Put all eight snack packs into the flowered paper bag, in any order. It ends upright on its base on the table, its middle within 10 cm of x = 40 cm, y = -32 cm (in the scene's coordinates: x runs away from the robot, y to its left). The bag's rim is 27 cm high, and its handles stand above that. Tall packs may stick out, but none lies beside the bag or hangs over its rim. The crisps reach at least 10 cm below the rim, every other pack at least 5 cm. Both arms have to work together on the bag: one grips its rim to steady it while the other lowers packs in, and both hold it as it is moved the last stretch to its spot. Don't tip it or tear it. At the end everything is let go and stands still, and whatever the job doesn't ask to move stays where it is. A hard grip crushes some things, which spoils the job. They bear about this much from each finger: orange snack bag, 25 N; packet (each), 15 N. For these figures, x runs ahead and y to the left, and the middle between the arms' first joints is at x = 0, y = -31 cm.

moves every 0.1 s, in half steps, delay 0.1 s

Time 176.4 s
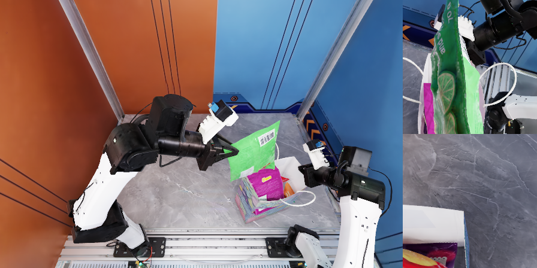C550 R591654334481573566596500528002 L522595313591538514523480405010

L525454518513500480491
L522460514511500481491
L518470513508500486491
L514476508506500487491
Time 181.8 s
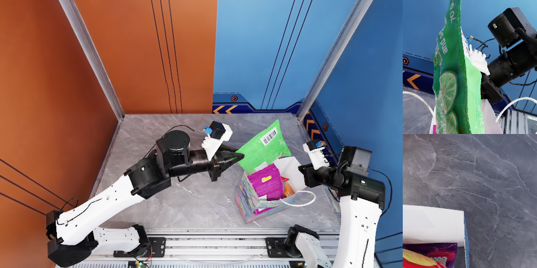C550 R591654334481573566596500528002 L528608318597509523524484404010

L493514512508508497492
L498512505510508498492
L503510499507508499492
L506506496507508499492
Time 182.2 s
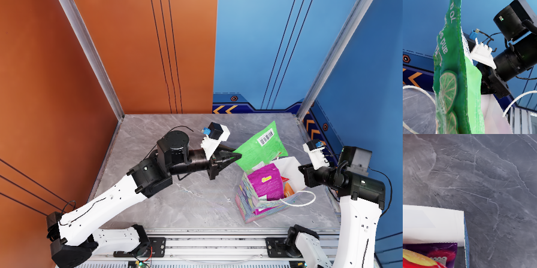C550 R591654334481573566596500528002 L527611320597508522523486404010

L508512497504506500492
L510518498504506502492
L510522498503506503492
L510524498502506505492
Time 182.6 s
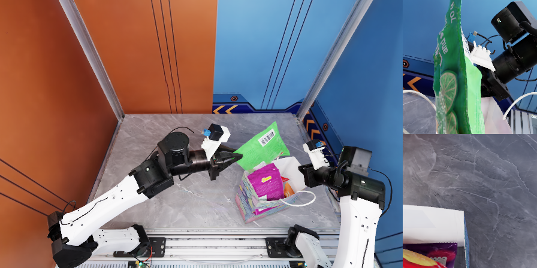C550 R591654334481573566596500528002 L528612321597506521522487403010

L508522497501506507492
L505520498499504506492
L505520498499504506492
L505520498499504506492
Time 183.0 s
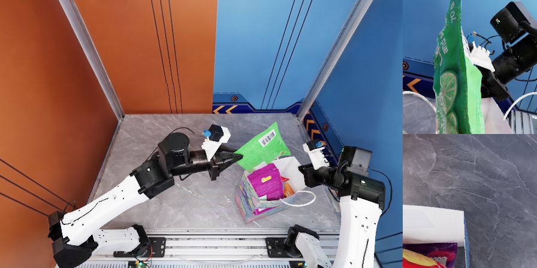C550 R591654334481573566596500528002 L528612321598506521522488403010

L504520500499504506492
L504518500499504506492
L504518500498504505492
L505516498496502505492
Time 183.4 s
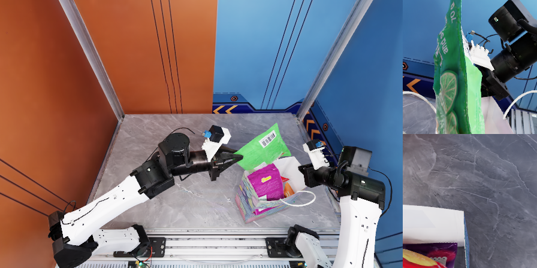C550 R591654334481573566596500528002 L528612320598506520521489403010

L504516500496502505492
L504514500496502505492
L502512501
L503510499
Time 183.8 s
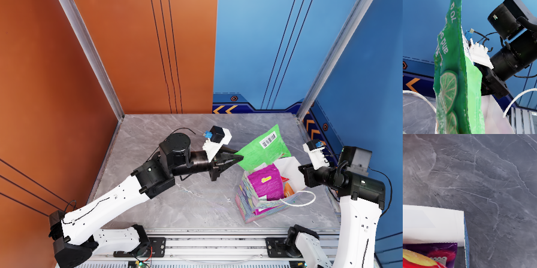C550 R591654334481573566596500528002 L529613320598507520520489403010

L501510498
L501508498
L501508498
L501508498
L501506498
L501506498
L501506498
L500504500
L500504500
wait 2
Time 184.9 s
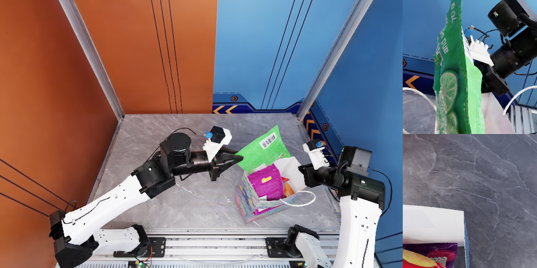C550 R591654334481573566596500528002 L529614320598508519520489403010

hold
L511508494497494503492
L522512490494490504492
L529512484491482505492
L535510480488478508492
L537512481484476511492
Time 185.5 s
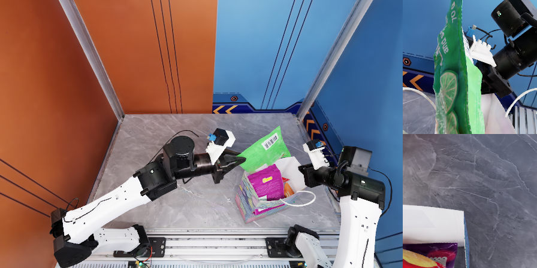C550 R591654334481573566596500528002 L532614319596509525526490404010

L534514482480476511492
L528518495481480513492
L523516502482486512492
L520516504482492512492
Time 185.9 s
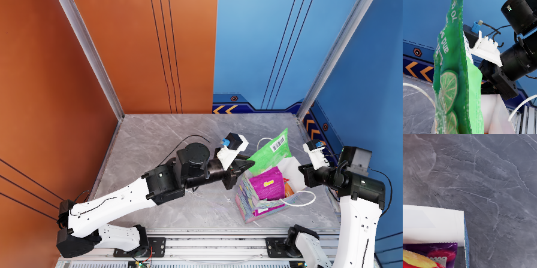C550 R591654334481573566596500528002 L537615318593516534536488407010

L517518501483496510492
L519520497484500511492
L519520496484500511492
L521524496484500512492
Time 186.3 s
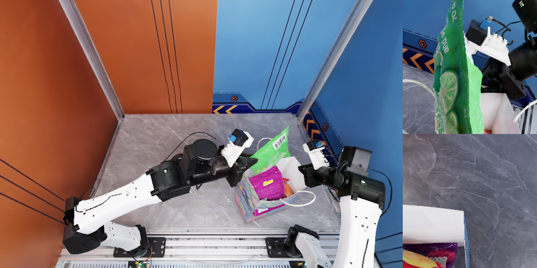C550 R591654334481573566596500528002 L539615319591520535538487408010

L517526497484502511492
L513526495485502509492
L510528493486502507492
L510526493487502505492
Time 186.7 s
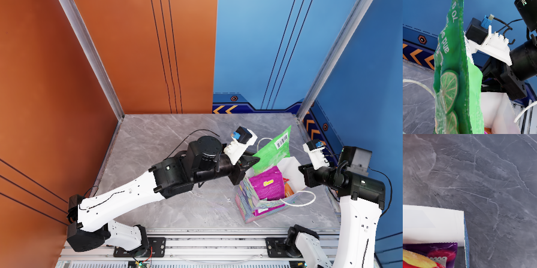C550 R591654334481573566596500528002 L540615320591522535538486409010

L510528493487502505492
L510526491487502505492
L509526491489502506492
L508526492489502506492
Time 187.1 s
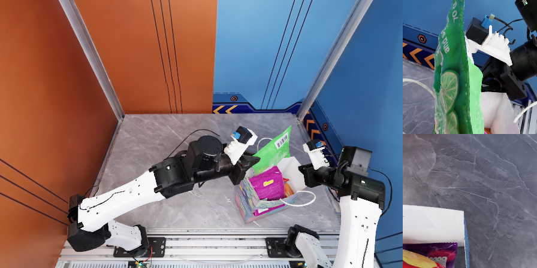C550 R591654334481573566596500528002 L540615320591523535539485409010

L506524492490502507492
L506524492492502508492
L506524492493502506492
L506524492493502506492
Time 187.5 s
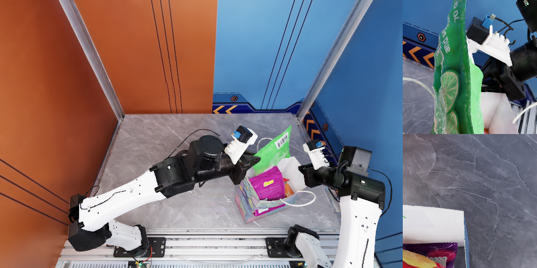C550 R591655334481573566596500528002 L541615320591523535539484409010

L504524491495502507492
L504524491495502507492
L504524491495502507492
L504524491495502507492
L503524493495502507492
L503524493495502507492
L504522491497502507492
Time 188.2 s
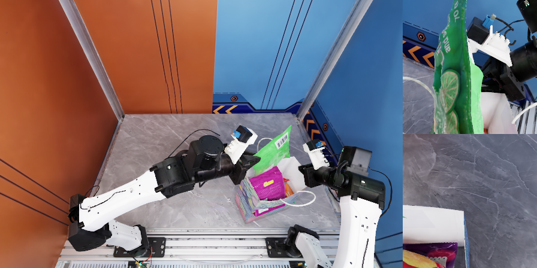C550 R591655334481573566596500528002 L541615320591523535539483410010

L504516486501508507492
L502508481505512504492
L503504473508516506492
L504500467513522506492
L508500462512524507492
L510498458512524507492
L511496457510524507492
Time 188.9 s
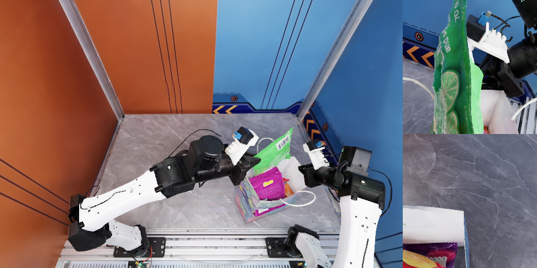C550 R591655334481573566596500528002 L541615319591524533537487408010

L510496458508522506492
L506496461505522502492
L505496463504520502492
L505496465504518502492
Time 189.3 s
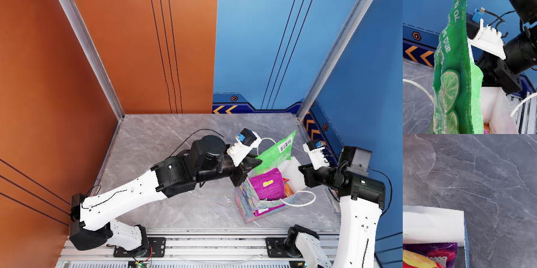C550 R591655334481573566596500528002 L542615318591525531535490407010

L505496465502518501492
L505494465502518501492
L503494469502516501492
L504494471500514500492
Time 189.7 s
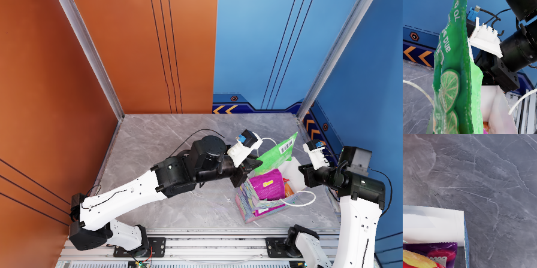C550 R591655334481573566596500528002 L542615317592526529532492406010

L503496479499510497492
L500496485497508497492
L500496489497506497492
L500496491
